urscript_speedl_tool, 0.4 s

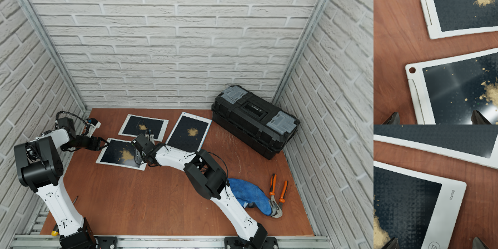R -194 856 530, -29 77 56, 96 24 17, 69. L -428 841 575, 47 76 45, 87 -30 -40, 69. Camera 891, 0 77 64, 100 -1 0

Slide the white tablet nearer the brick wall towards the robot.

speedl(in_tool([-0.030, 0.005, 0.017, -0.01, 0.01, 0.01]), a=5) # right
rq_move(64) # right
speedl(in_tool([-0.043, -0.011, 0.030, 0.00, 0.00, -0.01]), a=5) # left
rq_move(65) # left
